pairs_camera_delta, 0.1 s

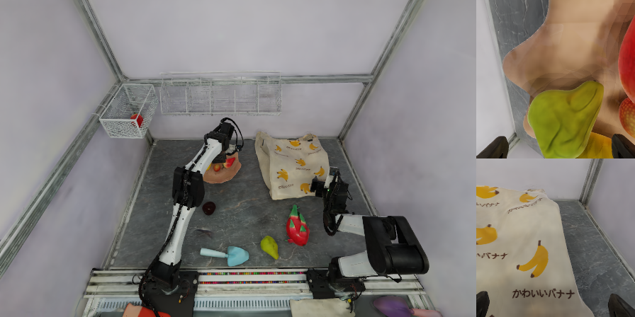R 402 97 906, 26 -51 82, 96 11 -24, 96. L -115 -31 1048, -26 15 96, 12 99 -12, 82. Camera 882, -1 -64 -77

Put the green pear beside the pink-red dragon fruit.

R: position x=+0 y=+0 z=+0 rotation rx=+0.1 ry=+0.0 rz=+0.0 | L: position x=-9 y=+4 z=+16 rotation rx=-1.1 ry=-1.4 rz=+0.1 grip=+1
